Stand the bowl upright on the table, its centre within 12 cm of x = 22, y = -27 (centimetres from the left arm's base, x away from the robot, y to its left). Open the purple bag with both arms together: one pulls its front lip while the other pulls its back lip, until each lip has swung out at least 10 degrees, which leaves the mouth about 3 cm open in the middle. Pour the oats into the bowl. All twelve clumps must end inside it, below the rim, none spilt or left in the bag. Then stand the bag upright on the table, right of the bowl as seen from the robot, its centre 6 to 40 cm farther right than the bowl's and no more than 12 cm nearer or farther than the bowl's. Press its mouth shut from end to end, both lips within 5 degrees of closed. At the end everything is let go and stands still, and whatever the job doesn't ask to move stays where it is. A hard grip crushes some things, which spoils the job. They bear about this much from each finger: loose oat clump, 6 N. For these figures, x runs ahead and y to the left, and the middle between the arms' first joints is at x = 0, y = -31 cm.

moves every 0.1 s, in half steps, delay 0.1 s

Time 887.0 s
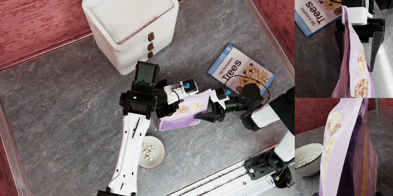C576 R545732292401509486488522597055 L532705297570569515523498403013

R499500494 L508488499499502494495
R499500494 L508488499499502494495
R499500494 L508488499499502494490
R499500494 L508488499
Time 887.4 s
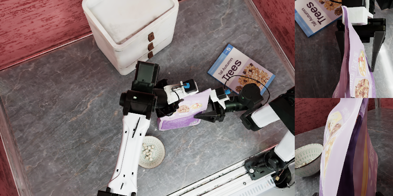C576 R545732293401509486488522597055 L532705297570569516523499403013

R499500494 L508488499
R499500494 L507490497
R499500494 L507488497
R499502494 L507490497
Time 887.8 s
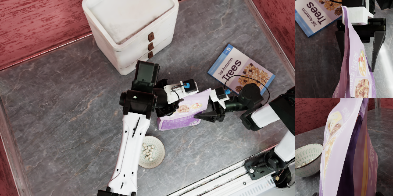C576 R545732293401509486489523597055 L532705298570569515522499403013

R499500494 L507490497
R499500494 L507490497
R499500494 L507490497
R499500494 L507490497
R499500494 L507490497
R499500494 L507490497
R499500494 L507490497
R499500494503496501534 L507490497500500496534
R499500494503496501534 L506490498500500496534
R500502496500498500528 L500498500503500501523
R504504514490508498500 L475524507503496518500
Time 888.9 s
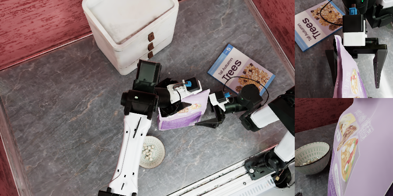C576 R544731290402508481482516597087 L537700296579560512519495402045

R504506520488510497500 L463538509503492527500
R502506519488510497500 L461538510503490527500
R519504520488510497500 L450526506503490527500
R537502521490512498500 L441510504504492524500
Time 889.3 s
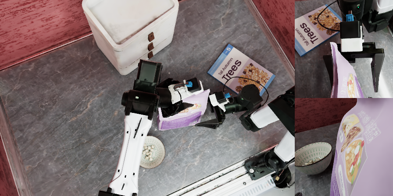C576 R544731290402508480482517597087 L537699296580560511518494402045

R554498518492510497500 L430492499503492523500
R557494506495506498500 L426478499504492520500
R551490498 L434476498506492519500
R543496495497498499500 L443484494503494518500
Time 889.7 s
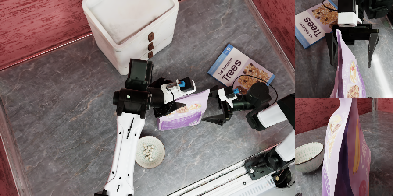C576 R552730294401508488490519598087 L530696296578562512519495402045

R533504490 L455492491501496517500
R528504488495496498500 L460488493503496516500
R523504488 L463492494503496516500
R522502491497498497500 L464496496500496515500
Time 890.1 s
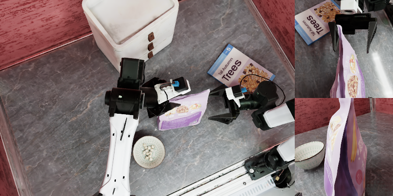C576 R557729295401507489490519598087 L526693295577562513519496402045

R523504492 L464498498500496515500
R522504491 L465500500502496514500
R522508491493498499500 L465506500499496513500
R517508488493498499500 L470512500497494514500
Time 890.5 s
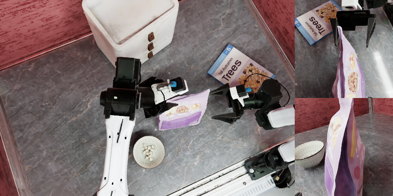C576 R559728296401508490491518598087 L524690294577563514519498402045

R511508489493498499500 L473512503499494513500
R506506489495498498500 L478516505499496513500
R504506489 L480516504499496513500
R504504489 L478516505499496513500
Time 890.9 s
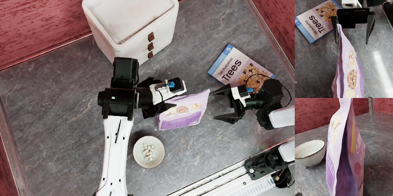C576 R561728295401508490491519598087 L523689293577563514519498402045

R505506491 L479516507499496513500
R503504492 L481516506499494513500
R503502497 L483518507498496512500
L489518505498496510500
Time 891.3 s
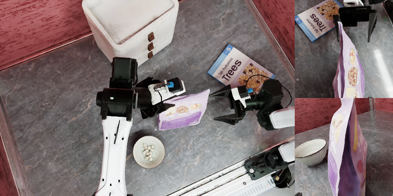C576 R561729294401508489491520597087 L521689293575565515520499402045

L493514503498498505500
L497512503
L499508503
L501508502
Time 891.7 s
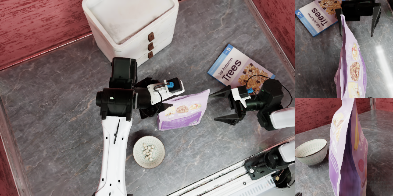C576 R561729294401508489491521597087 L520690294573567515521499402045

L501506502
hold
hold
hold
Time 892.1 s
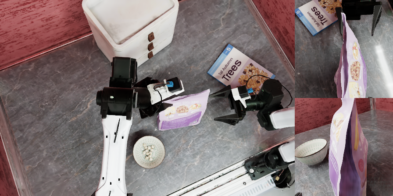C576 R561729294401508489491521597087 L520691294572567515521499402045

hold
hold
hold
hold
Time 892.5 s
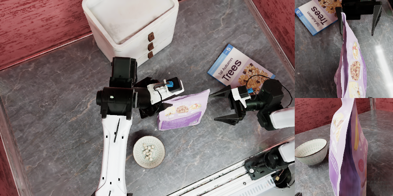C576 R561729294401508489491521597087 L520691294572567515521498402045

hold
hold
hold
hold
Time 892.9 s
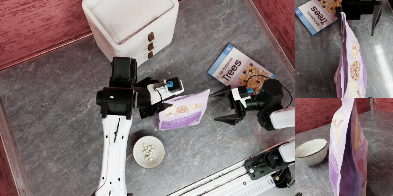C576 R561729294401508489491521597087 L520691294572567515521498402045

hold
hold
hold
hold
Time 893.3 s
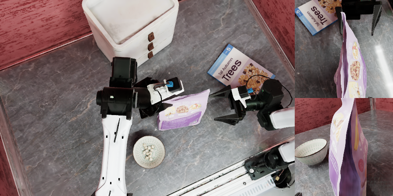C576 R561729294401508489491521597087 L520691294572567515521498402045

done
